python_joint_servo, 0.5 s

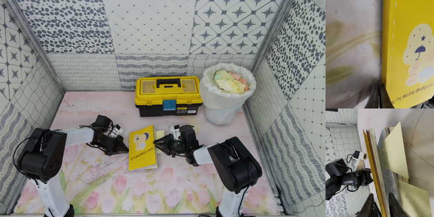R joints 23 103 38 33 -40 69, 333 -38 69, 34 85 -40, -17 -37 -91, 22. L joints -15 109 59 -25 36 -23, 327 117 12, 3 -63 -77, 6 -77 64, 0. Camera -111 -64 884, 63 0 -78, 0 -100 0
right.servo_j([0.403, 1.797, 0.665, 0.572, -0.697, 1.199])
right.gripper.move(0.022)
left.servo_j([-0.261, 1.903, 1.025, -0.428, 0.636, -0.397])
left.gripper.move(0.000)

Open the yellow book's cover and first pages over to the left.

right.servo_j([0.422, 1.778, 0.683, 0.575, -0.696, 1.215])
left.servo_j([-0.261, 1.908, 1.026, -0.436, 0.636, -0.393])
